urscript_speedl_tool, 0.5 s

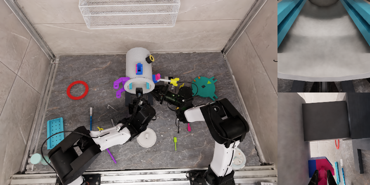R 60 722 391, -88 5 47, 1 100 -9, 13. L 4 729 346, -1 38 93, 100 -2 2, 11. Camera 838, 0 89 45, 100 0 0

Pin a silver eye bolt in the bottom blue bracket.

speedl(in_tool([-0.007, -0.001, 0.016, 0.00, 0.00, 0.00]), a=5) # right
rq_move(255) # right
speedl(in_tool([-0.001, 0.000, 0.001, 0.00, 0.00, 0.00]), a=5) # left
rq_move(255) # left
